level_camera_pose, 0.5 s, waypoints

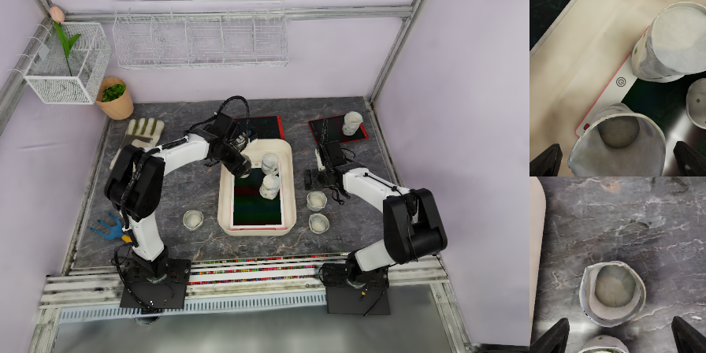R 213 852 483, -6 89 45, 99 0 14, 91. L -67 833 538, 38 88 28, 61 -1 -79, 91. Camera 916, 2 87 50, 100 -2 0
R553713371494589545599500514091 L483708384538588528561499421091

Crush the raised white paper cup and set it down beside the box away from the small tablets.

R552710371493588547599500515092 L484708385538587530562500422092
